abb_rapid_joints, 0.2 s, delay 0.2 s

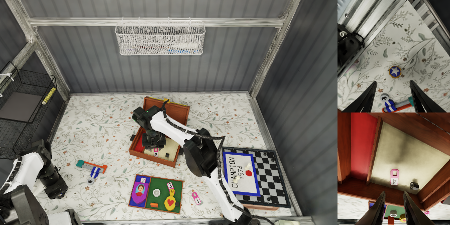R joints 43 136 121 -76 0 41, 334 11 59, -1 -1 -100, 5 -100 1, 40. L joints 26 74 45 -65 -10 -110, 147 406 69, -14 12 -98, 70 71 -1, 70. Camera -122 -49 882, 63 -1 -77, -2 -100 0
T_ROB_R: MoveAbsJ [42.8,136.0,121.3,-75.8,0.5,40.5], vmax, fine, tool0;
T_ROB_R: g_MoveTo 39.7;
T_ROB_L: MoveAbsJ [25.9,74.4,45.3,-64.8,-9.8,-110.0], vmax, fine, tool0;
T_ROB_L: g_MoveTo 69.6;

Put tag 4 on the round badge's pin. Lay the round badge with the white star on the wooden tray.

T_ROB_R: MoveAbsJ [42.7,136.3,120.5,-74.5,0.5,40.9], vmax, fine, tool0;
T_ROB_R: g_MoveTo 39.8;
T_ROB_L: MoveAbsJ [25.9,74.2,43.9,-62.8,-10.3,-109.1], vmax, fine, tool0;
T_ROB_L: g_MoveTo 52.4;
